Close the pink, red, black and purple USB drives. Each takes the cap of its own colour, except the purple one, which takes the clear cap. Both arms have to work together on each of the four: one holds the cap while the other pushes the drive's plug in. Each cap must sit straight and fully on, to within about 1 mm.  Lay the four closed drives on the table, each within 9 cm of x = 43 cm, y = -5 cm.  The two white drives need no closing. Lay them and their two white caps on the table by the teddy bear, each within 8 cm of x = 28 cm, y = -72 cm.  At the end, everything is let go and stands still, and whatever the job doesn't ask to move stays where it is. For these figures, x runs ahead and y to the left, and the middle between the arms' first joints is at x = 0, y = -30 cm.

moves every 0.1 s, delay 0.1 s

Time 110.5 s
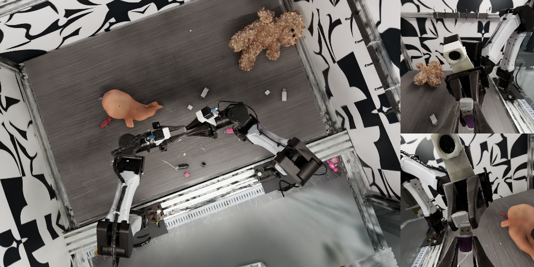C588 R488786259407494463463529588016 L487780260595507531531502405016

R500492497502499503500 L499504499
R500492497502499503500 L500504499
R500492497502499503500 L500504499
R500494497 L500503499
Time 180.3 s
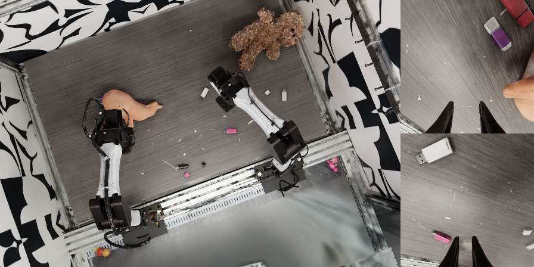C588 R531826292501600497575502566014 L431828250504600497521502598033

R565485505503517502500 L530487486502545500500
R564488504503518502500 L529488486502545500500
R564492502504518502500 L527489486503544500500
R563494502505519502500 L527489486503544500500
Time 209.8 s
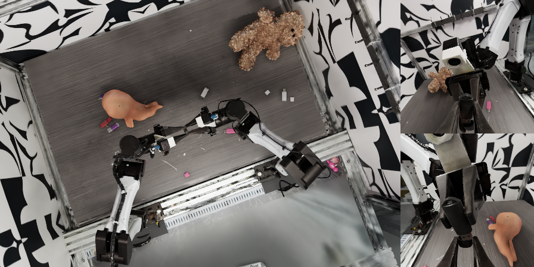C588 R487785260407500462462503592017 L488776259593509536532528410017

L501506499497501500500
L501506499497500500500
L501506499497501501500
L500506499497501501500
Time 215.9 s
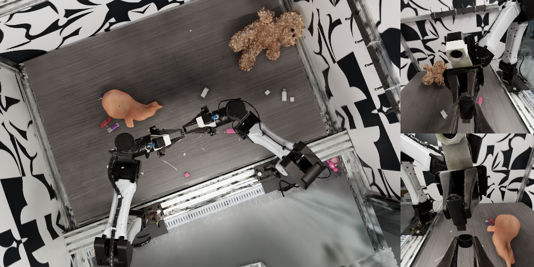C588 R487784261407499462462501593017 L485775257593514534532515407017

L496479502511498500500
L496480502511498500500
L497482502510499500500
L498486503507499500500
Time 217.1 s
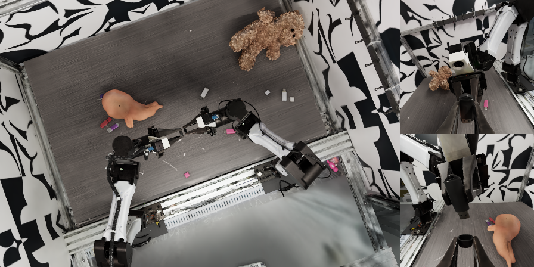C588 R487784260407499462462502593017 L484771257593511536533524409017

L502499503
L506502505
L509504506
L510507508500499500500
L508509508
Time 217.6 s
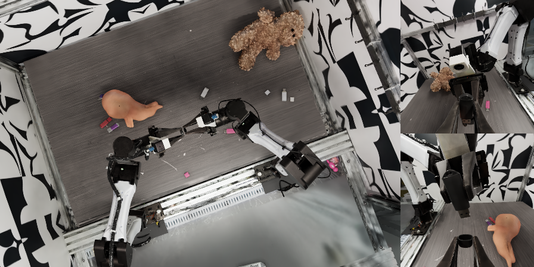C588 R487784261407499462462502593017 L485770257592510537533527409017

L505511507
L502512506
L502513504
L502517503
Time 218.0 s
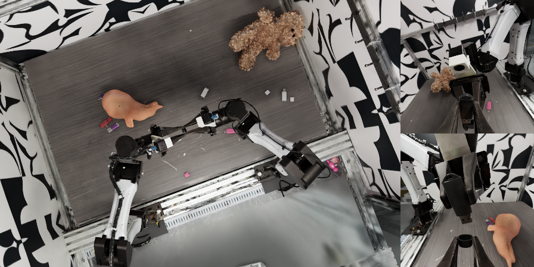C588 R487784261407499462462502593017 L486771258592510537533528410017

L502519503496500500500
L502518503497500500500
L502515503497500500500
L502512503
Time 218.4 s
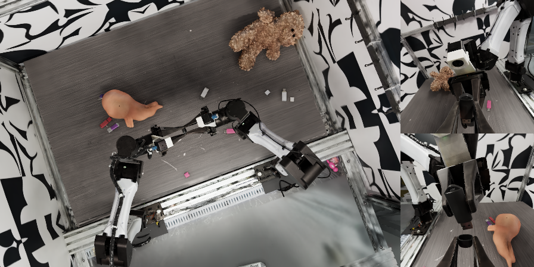C588 R487784261407499462462502593017 L486773258592510537533527410017

L502510503
L502510503
L502510502
L502510502
L502510502497500500500
L502510502497500500500
L502510502497500500500
L502510502497500500500
L502510502497500500500
L502509502
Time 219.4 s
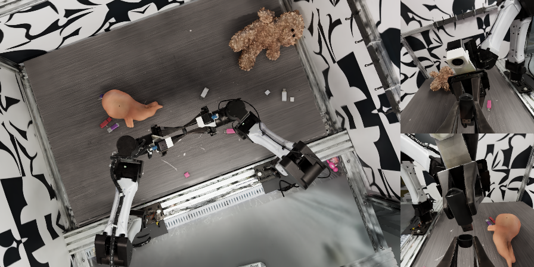C588 R487784261407500462462502593017 L486774259592510537533527410017

L501506502
L500503501
L500502501
L500502500
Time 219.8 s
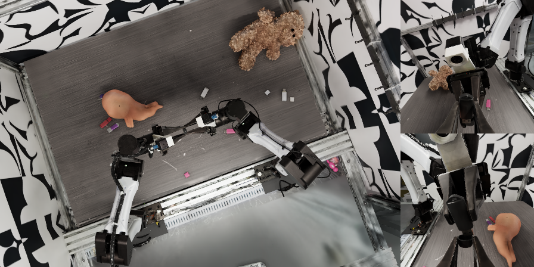C588 R487785261407500462462502593017 L487776259592511537533526409017

L500502500
L500502500
L500502500
L500502500
L499502500
L499502500
L500502500
L500502500
L500502500
L500502500
L501503499
L502503499
L503504498499501500500
L504504498
L504504498
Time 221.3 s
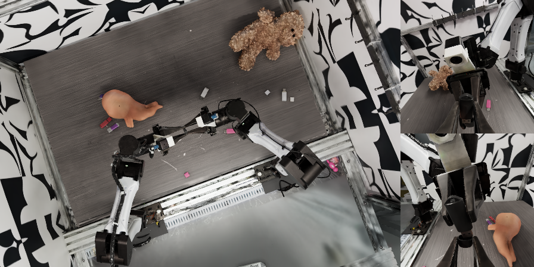C588 R487785261407500462462503593017 L487776259592511537533527410017

L503503498
L501502499
hold
hold
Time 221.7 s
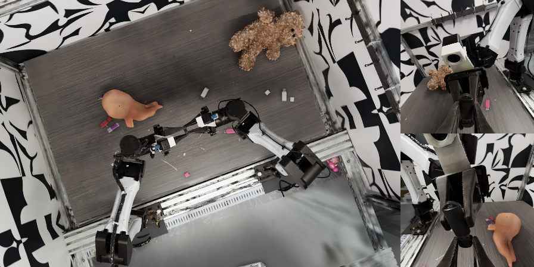C588 R487785261407500462462502593017 L488777259592511537533526409017

L501500498
L502500496
L502500495
L502500493500499500500
L502500494499500499500
L502501494497500499500
L501502495495501498500
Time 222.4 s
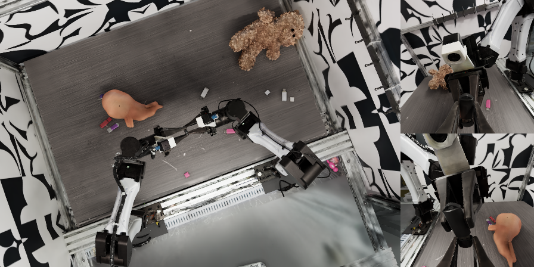C588 R487785260408500462462502592017 L488777258592511539535526410017

L501502495495501497500
L500504497490502494500
L499506500486502491500
L498507502482503489500
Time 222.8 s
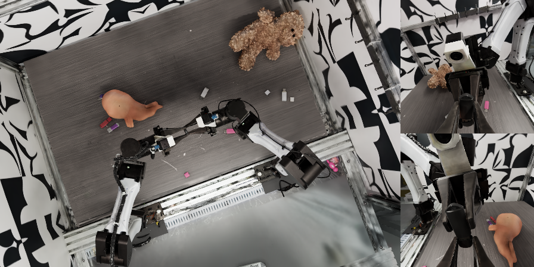C588 R487785260408500461461502592017 L488778259592509539537520409017

L497509504480503488500
L497513504481502490500
L498517503483502492500
R500498499 L499515501488502495500
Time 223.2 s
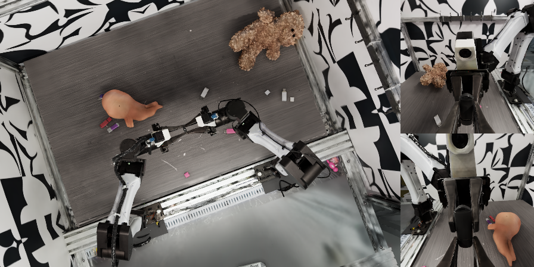C588 R487785261407500463463503593017 L487779260593504538537503407017

R500498498 L499518502489502497500
R500497498 L499521502488501497500
R500497498 L499523502487501498500
R500496497 L499523502488501499500
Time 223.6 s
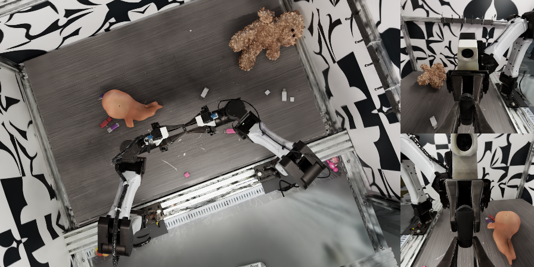C588 R487786261407501463463505593017 L486780261593501537537498407017

R500495497502499502500 L499524503487501499500
R500495497503498502500 L499527503486501499500
R501494497503498503500 L499529503485501499500
R501493497503498503500 L499530503485501499500
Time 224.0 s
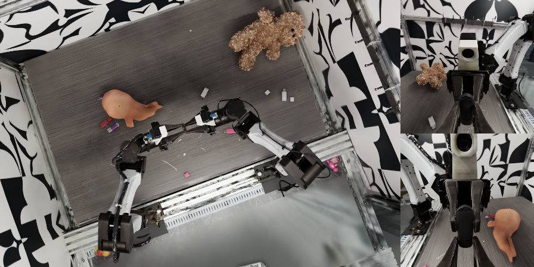C588 R487787262407502464465507593017 L486781261593499537537496407017

R500491496504498504500 L499528502486501499500
R500491496504498504500 L499526502486501500500
R500490495505497505500 L499525501487501501500
R500489495505497505500 L499525501487501501500
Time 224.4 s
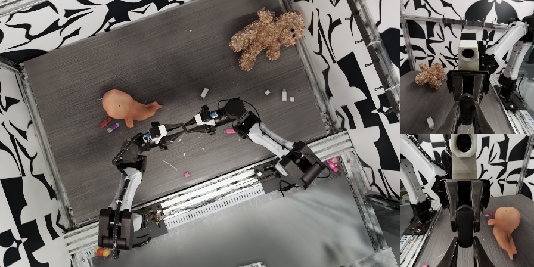C588 R487787262406503465465508593017 L486781261593498536536494407017

R500489495505497505500 L499525501487501501500
R500489495505497505500 L499525501487501501500
R500489495505497505500 L499525501487501501500
R500489495505497505500 L499525501487501501500
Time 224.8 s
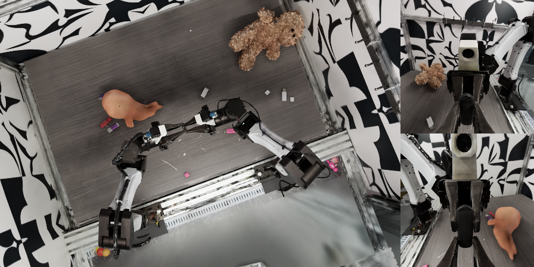C588 R487787262406503465465509593017 L486781261593498536536494407017

R500489495505497505500 L499527502486502501500
R500490496505498505500 L499530503484502501500
R500491496504498504500 L499532503483503501500
R500492496504498504500 L499534504482503502500
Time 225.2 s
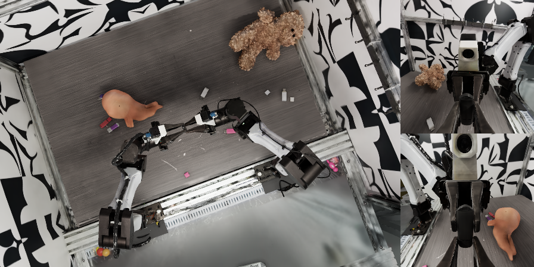C588 R487787262406502465465508593017 L486781261593497536536494407017

R501491496504498504500 L500534502484503504500
R501491495504498504500 L501533500487503506500
R501491495504497504500 L502533498489502507500
R501490495504497504500 L503532496491501508500
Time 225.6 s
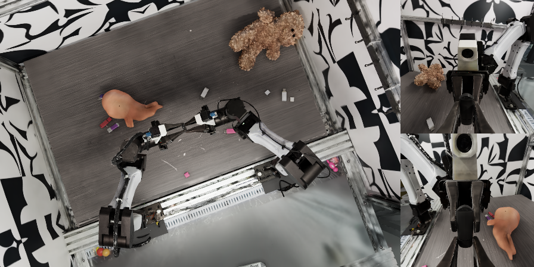C588 R487787262406502465466508594017 L486781262594498535535496406017

R501490495504497504500 L502532498489501506500
R500490496504498504500 L500532500486501504500
R500490497504498504500 L499532502484501502500
R500490497503498504500 L499532503482501500500
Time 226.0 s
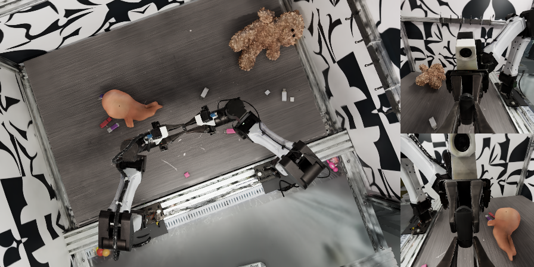C588 R487787262407502465465507593017 L486781261594500535535499406017

R500490497503498504500 L499532503482501501500
R500490497503498504500 L499532503483501501500
R500490496504498504500 L499532503483501501500
R500490496504498504500 L499532503483501501500
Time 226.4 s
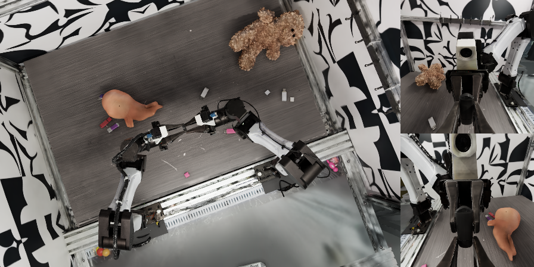C588 R487787262407502464465507593017 L486782261594499534534498406017

R500490496503498504500 L499532503484501502500
R500490497503498504500 L499531503484501502500
R500490496503498504500 L499532503484501502500
R500490496503498504500 L499532503483501502500
R500490496503498504500 L500524501487500503500
R500490497503498504500 L500516500490500503500
R500490496503498504500 L500508499493499504500
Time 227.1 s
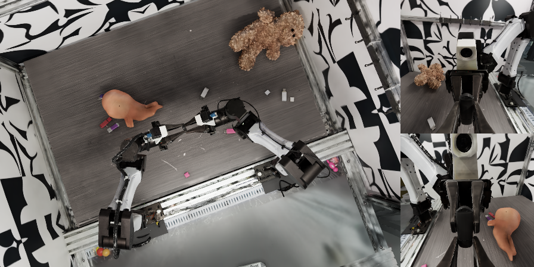C588 R487787262407502464465507593017 L486782261594499534534497406017

R501491497503498504500 L501501498496499505500
R501492498503499503500 L501496498499499505500
R501495499 L502491498501499505500
R500498499500500500518 L501496499500499503500
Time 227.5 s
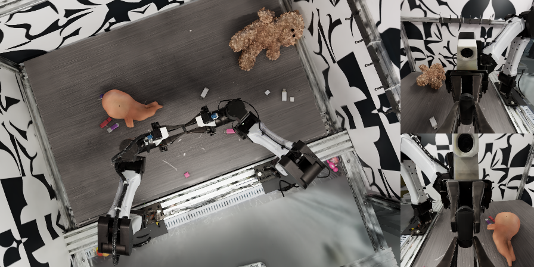C588 R487785261407500463463503593017 L486779260594502535535500406017

R500500500499500499518 L501498499
R500503501498501497512
R500511502495501494500 L499495500
R500516502493501492500 L499494500503500501500
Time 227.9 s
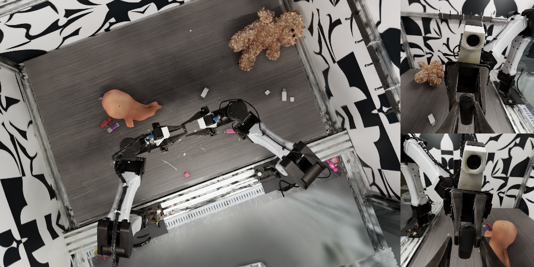C588 R487780260408496462462494592034 L487780260594504535535497406017

R500518503492501492500 L499493500504500501500
R507518505492501492500 L499492500504500501500
R514517508492501492500 L499491500505500501500
R527518512492501492500 L499491500504499501500
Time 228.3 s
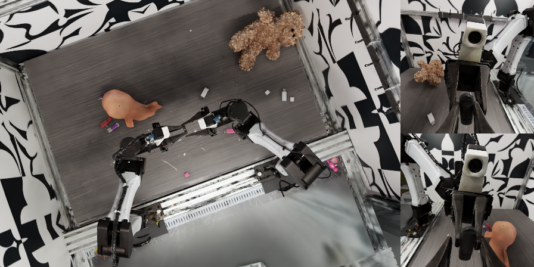C588 R487780260408495461462493592034 L487781260594505535535496406017

R538519515492501491500 L499491501505499501500
R525524519485504487507 L495492506499496499500
R507528521477505484507 L490493511493492498500
R488535528466509478500 L483496518483487496500
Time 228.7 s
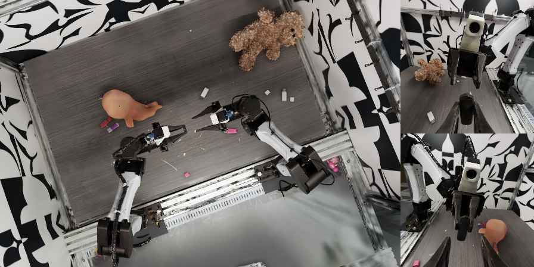C588 R496777265407495463464490593039 L487781260593506536536494407017

R479537538459513475500 L477499523476483495500
R476542545455517472500 L471500526472479494500
R476549546452520470500 L469498527471477493500
R479555544451521468500 L467499524471476492500
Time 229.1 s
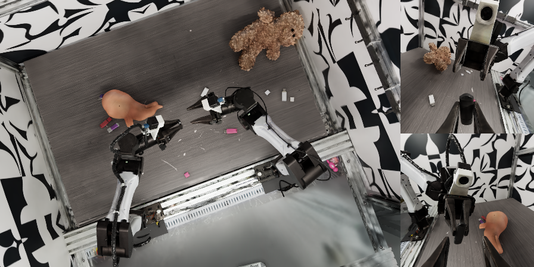C588 R490778274404499471471515594041 L481786266587514548549468419017

R481559543451522467500 L466501522471476492500
R486563540452523467500 L465503520471476491500
R490567537453524466500 L464504518472475491500
R495571532454524466500 L463504514472474491500
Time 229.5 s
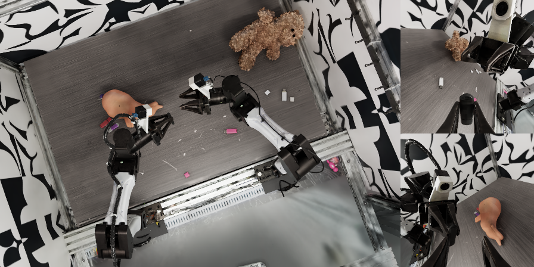C588 R482784286402511486493550587041 L472792271576526560562441448017

R498572529455524465500 L462505512473474491500
R503574525456525465500 L461504509474473491500
R507576522457525464500 L461505507474472491500
R514577517459526463500 L460507503475471491500
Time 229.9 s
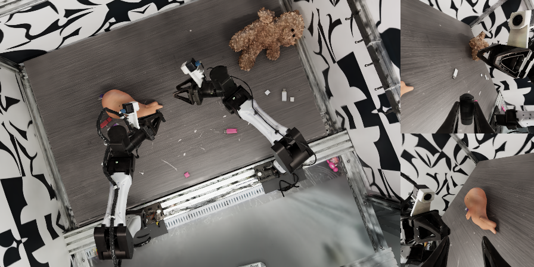C588 R477793297405530499522572566041 L462798273562540567564424486017

R518578513460526463500 L460507501475471491500
R524577508461527462500 L459507498476470492500
R529577504462527461500 L459507496477470492500
R535576500464528460500 L459508492477469492500
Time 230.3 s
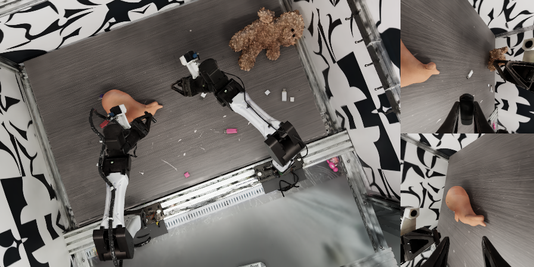C588 R476803304415552508551578537041 L452805272547556568555421527017

R540574496465528459500 L459509489477468493500
R546572491467528458500 L459509486477467494500
R550569488469529457500 L460510485478467494500
R557566484471529456500 L460511482478466495500
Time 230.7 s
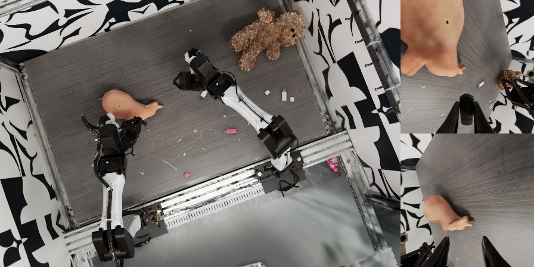C588 R479814308433573512574567506041 L442812269531571564536429561017

R561562481472529455500 L460513480477466496500
R567558478474528453500 L461515478477465497500
R571555476476528452500 L461517476477465497500
R570552473479524454500 L462520475477464499500
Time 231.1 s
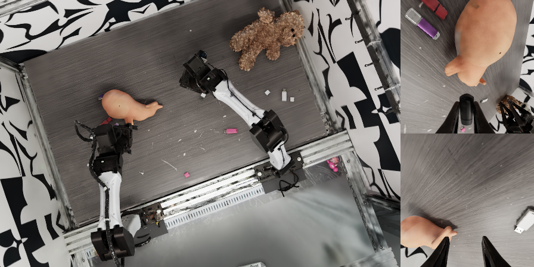C588 R486823309458590512587544476041 L432817263516583553510445583017

R568549471481520457500 L462520475477463500500
R559539472484514465500 L464526483478463502500
R550529475487509473500 L465532490479463503500
R542520477489505478500 L474534502484472503500
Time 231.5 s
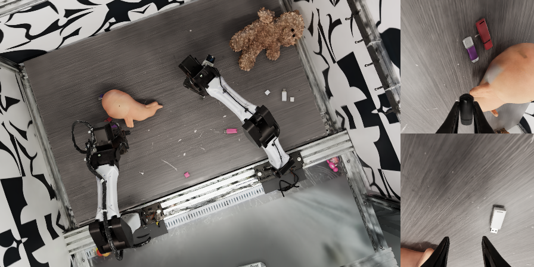C588 R494832308482598509588520458041 L423826258502594535479466592017

R537517478490503481500 L481531511490480503500
R535517478489502482500 L488515511496488503500
R534517478489502483500 L490501510501493503500
R534517478489502483500 L493492508502496503500
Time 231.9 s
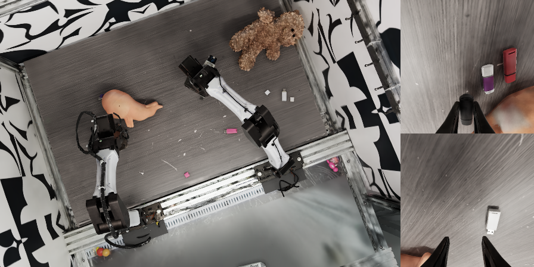C588 R495832308484598510588519456041 L419838258496598521462479590017

R534517478489502483500 L494491506502498503500
R534517478489501483500 L495491505501498503500
R534517478489501483500 L496492504
R534517478489501483500 L496492504
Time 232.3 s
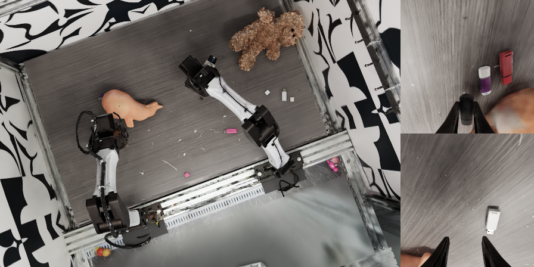C588 R495832308484598510588518456041 L418838259494597522460477589017

R534517478489501483500 L496492504
R534517478489501483500 L496492503
R534517478489502483500 L496492503
R534517478489501483500 L496492503
R534517478489501483500 L496493503
R534517478489501483500 L496493503
R534517478489501483500 L496493503
R534517478489502483500 L496493503
R534517478489501483500 L496493503
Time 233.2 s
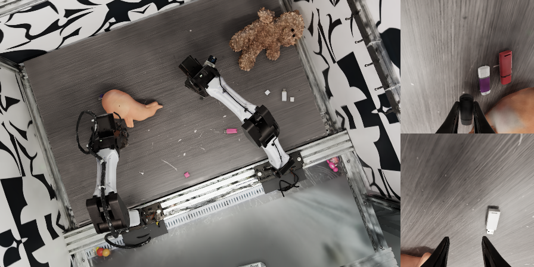C588 R495832308484598510588518456041 L418837259494597522460477589017

R534517478489501483500 L497494502
R534517478489501483500 L498496500
R534517478489502483500 L499498499
R534517478489502483500
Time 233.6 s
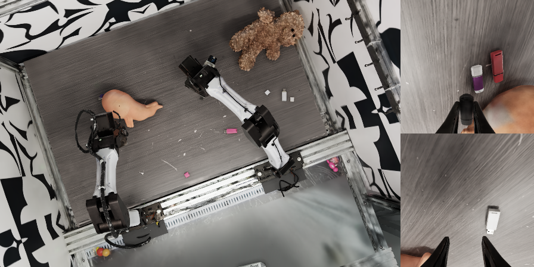C588 R495832308484598510588518456041 L417836261492597524460475588017

R534517478489501483500
R534517478489501483500
R534517478489501483500
R534517478489501483500
R534517478489501483500
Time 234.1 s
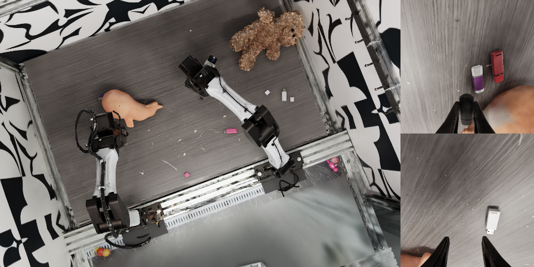C588 R495832308484598510588518456041 L417836261492597523460476588017

R539520473487501481500 L500505499
R544523469485501478500 L500510499
R548526464483501476500 L500514499
R551528462482501475500 L500518497
R549528463482501476500 L501518495
R546531466484501477500 L501518495
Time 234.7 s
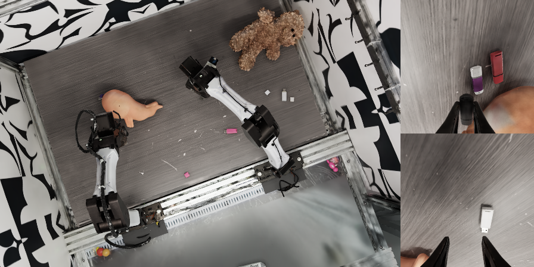C588 R498833306488599507588514455041 L417837261492597524460475588017

R543532469485501478500 L501516496
R541532470486501479500 L501516496
R539531472487501480500 L501515495
R538530474488501481500 L501514495
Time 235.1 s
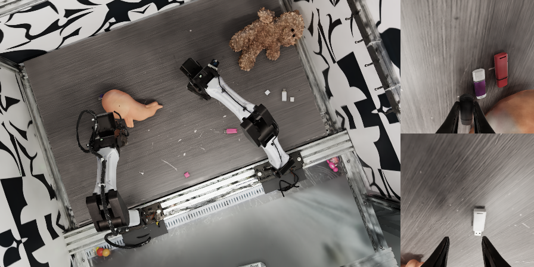C588 R499836304491600504589510455041 L417839261492597524460475588017

R537529475488501482500 L501513495
R537528475488501482500 L501512495
R537527475488501482500 L501512494
R537524475488501482500 L501511494
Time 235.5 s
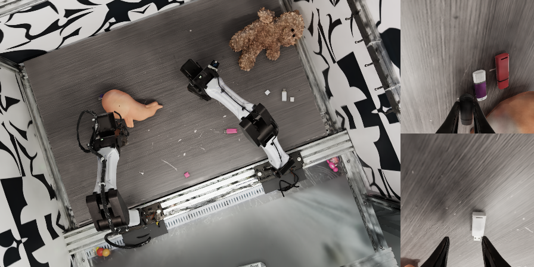C588 R500839304491600504589509455041 L417840261492597524460474588017

R537523475488501482500 L501511494
R537522475488501482500 L501511494
R538522475488501481500 L501511494
R538522474487501481500 L501511493
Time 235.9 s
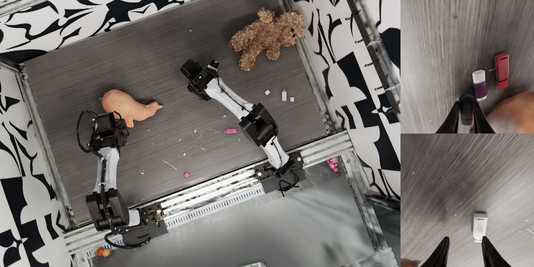C588 R499839304491599504589510455041 L417840261492597525460474588017

R538522474487501481500 L501510493
R538521474487501481500 L501510493
R538520474488501482500 L501510494
R538519474488501482500 L501510494
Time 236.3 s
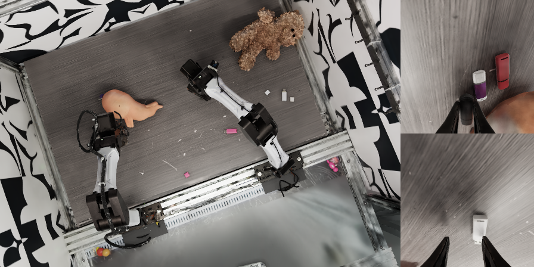C588 R499840304491600504589509455041 L417840261492597524460474588017

R538519474488501482500 L501510494
R538518474488501482500 L501510494
R538518475488501482500 L501510494
R538518475488501482500 L501509494
R538518474488501482500 L501506496
R538518474488501482500 L500502499
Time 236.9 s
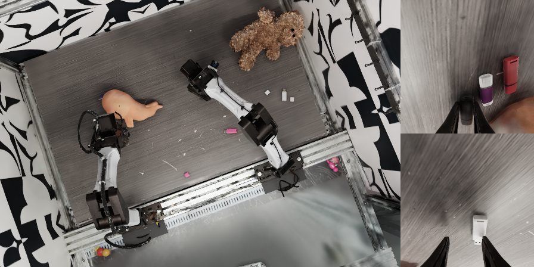C588 R499840304491600504589509455041 L417842260492597522460476588017

R537518475488501482500
R538518475488501482500
R538518475488501482500
R538518475488501482500
R537518474488501482500
R538518474488501482500
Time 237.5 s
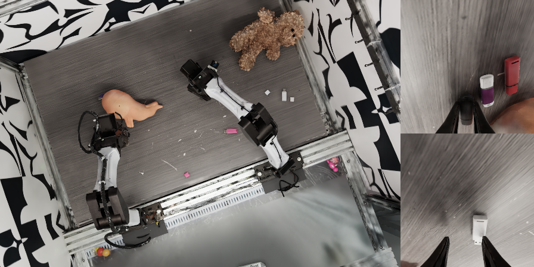C588 R500840304492600504589509455041 L417843260492597523460476588017

R536517475488501483500
R535515476488500483500
R534514476489500484500
R533513476489501484500
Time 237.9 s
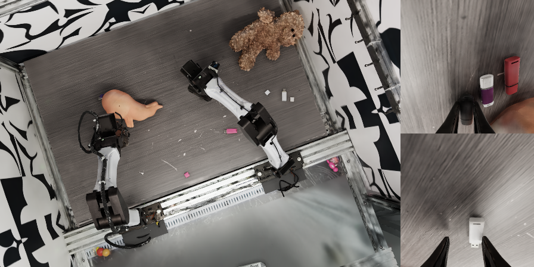C588 R501841304494600503589507455041 L417843260492597523460476588017

R532512477489501485500
R532511477489501485500
R532512477489500485500
R532512477489500485500 L501500500500500499514
R532512477489501485500 L501500500500500499511
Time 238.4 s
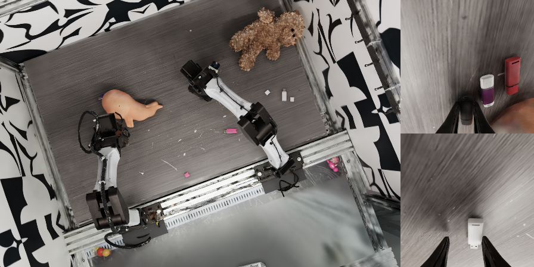C588 R501842303494600503589507454041 L417843260492597523460476588019

R532512477489501485500 L501500500500501499507
R532511477489501485500
R532512477489500485500
R532511477489500485500
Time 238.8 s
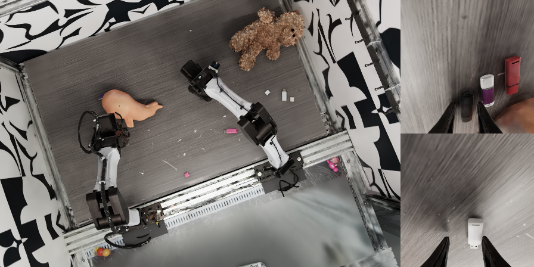C588 R501842303494600503589507454041 L417843260492597523460476588028

R532519477489500485500 L501489500
R532526477489501485500 L501478500
R532525477489501485500 L505469492500502500513
R531522478489501485500 L508460486502504501513
R530515479490501486500 L520453474501513502508
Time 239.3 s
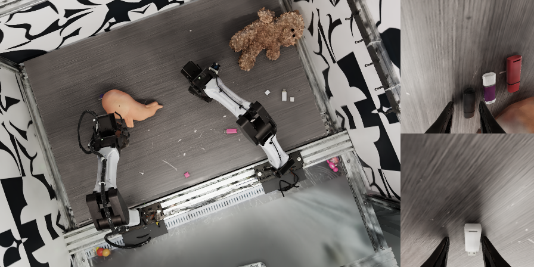C588 R501844303495600502589505454041 L418840258493598521460478589037

R530516479490500486500 L531453464499522503500
R530516480490500486500 L541464458495532504500
R530516480490500486500 L542475456493537505500
R530515479490501486500 L537483460492539505500
